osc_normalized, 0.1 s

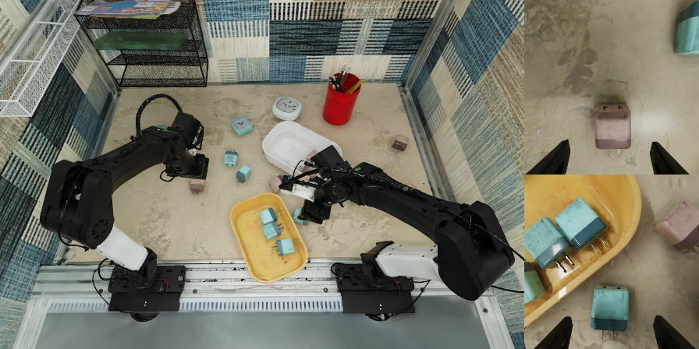R 182 -125 74, 13 44 -89, 96 -28 0, 67. L 298 203 73, 25 -3 -97, -12 -99 0, 67. Camera -184 -19 860, 52 1 -86, -1 -100 -2

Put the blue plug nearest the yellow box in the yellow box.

[-0.015, -0.012, -0.084, -0.005, 0.009, -0.014, -0.45, -0.011, -0.005, -0.070, 0.000, 0.008, -0.008, -0.47]
